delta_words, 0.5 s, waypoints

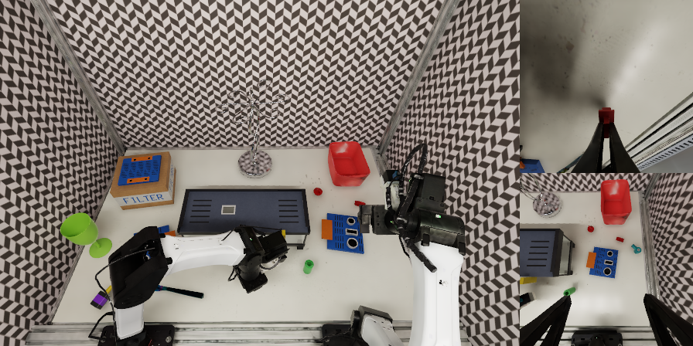R 306 620 358, -1 81 58, 100 0 1, 96. L -34 845 267, -2 100 -1, 48 0 -88, 5. Camera 889, 0 78 63, 100 1 0

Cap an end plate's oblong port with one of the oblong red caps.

R right 0 tipaway 0 L left 196 up 52 away 26 cw 8 tipright 1 close 5
